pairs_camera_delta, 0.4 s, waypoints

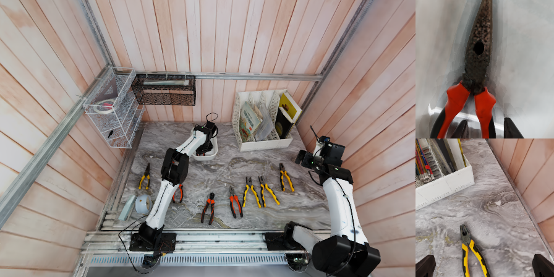R 479 94 792, 26 -10 96, 93 30 -22, 89. L -30 81 1054, -8 44 89, 92 -32 24, 31. Camera 892, 1 -63 -78

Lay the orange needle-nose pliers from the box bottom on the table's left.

R: position x=+0 y=+0 z=+0 rotation rx=-0.4 ry=+0.2 rz=+0.1 grip=+1 | L: position x=-2 y=+1 z=+2 rotation rx=-0.5 ry=-0.4 rz=-0.1 grip=+2
